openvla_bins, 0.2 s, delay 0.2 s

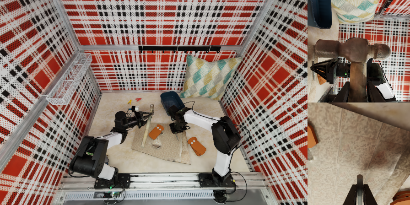R 157 214 906, -5 61 79, 97 -16 19, 8. L -24 84 791, 91 -29 29, 1 -68 -73, 22. Camera 884, 1 -64 -76

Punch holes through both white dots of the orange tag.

123 123 126 147 97 128 0 128 128 128 128 128 128 0
